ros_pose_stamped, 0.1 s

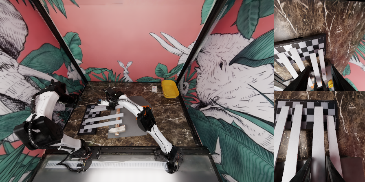R 320 191 106, -1 55 -84, 100 9 5, 30. L 312 409 177, 27 -13 -95, 96 0 28, 49. Camera -43 -67 796, 64 1 -77, 3 -100 1
right_pose: {position: {x: 0.3203, y: 0.1913, z: 0.1062}, orientation: {x: -0.643, y: -0.710, z: -0.211, w: 0.194}}
right_gripper: {position: 0.0298}
left_pose: {position: {x: 0.3118, y: 0.4094, z: 0.1771}, orientation: {x: 0.704, y: 0.694, z: 0.051, w: 0.146}}
left_gripper: {position: 0.0493}

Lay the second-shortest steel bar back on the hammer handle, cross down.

right_pose: {position: {x: 0.3094, y: 0.1863, z: 0.0993}, orientation: {x: -0.649, y: -0.710, z: -0.179, w: 0.207}}
right_gripper: {position: 0.0000}
left_pose: {position: {x: 0.3118, y: 0.4094, z: 0.1771}, orientation: {x: 0.703, y: 0.694, z: 0.051, w: 0.146}}
left_gripper: {position: 0.0504}
